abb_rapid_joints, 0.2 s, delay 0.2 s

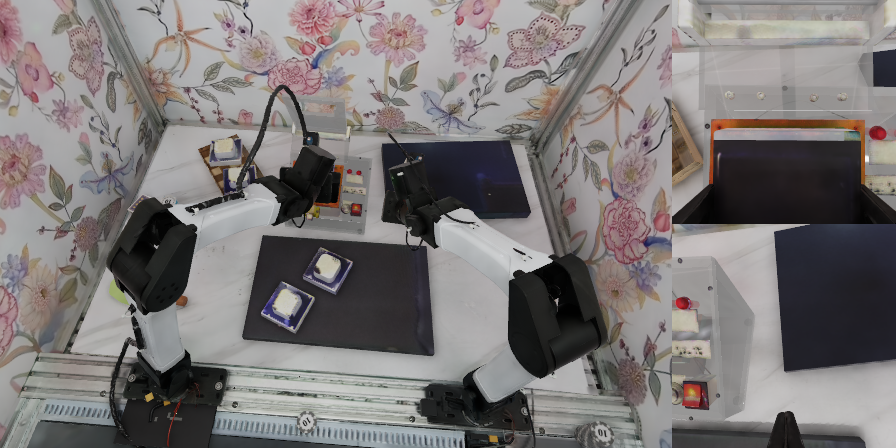R joints 28 91 62 -19 14 26, 393 -140 137, 68 8 -73, -1 -99 -12, 0. L joints -37 107 77 -12 -25 -23, 447 63 147, 79 -5 -61, -5 -100 1, 87. Camera -149 -29 865, 55 4 -83, 7 -100 1
T_ROB_R: MoveAbsJ [28.5,91.3,62.0,-19.2,14.4,25.6], vmax, fine, tool0;
T_ROB_R: g_MoveTo 0.0;
T_ROB_L: MoveAbsJ [-36.6,107.5,76.6,-12.3,-25.5,-22.6], vmax, fine, tool0;
T_ROB_L: g_MoveTo 87.1;

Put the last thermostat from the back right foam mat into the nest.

T_ROB_L: MoveAbsJ [-36.6,108.5,76.2,-11.7,-25.3,-22.8], vmax, fine, tool0;
T_ROB_L: g_MoveTo 69.6;
